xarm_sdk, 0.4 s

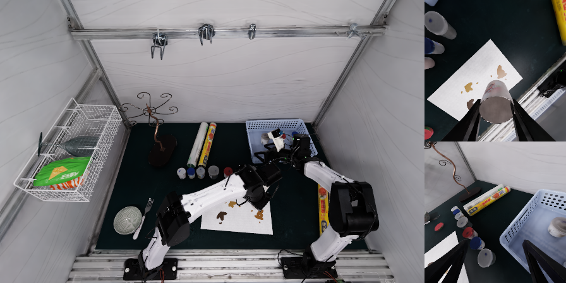R 453 -171 154, 54 73 -41, 69 -67 -28, 88. L 215 -112 147, 11 -27 -96, -73 -68 11, 49. Camera -83 62 905, 62 0 -78, -1 -100 -1
right.set_servo_cartesian([453.0, -171.1, 154.4, -145.9, -60.1, 15.5])
right.set_gripper_position(803)
left.set_servo_cartesian([214.9, -111.6, 146.6, 173.6, -15.6, -45.3])
left.set_gripper_position(445)

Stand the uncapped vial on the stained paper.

right.set_servo_cartesian([495.2, -297.0, 145.7, -163.2, -36.6, 4.7])
right.set_gripper_position(814)
left.set_servo_cartesian([187.0, -153.3, 96.6, 179.8, -9.8, -48.1])
left.set_gripper_position(345)
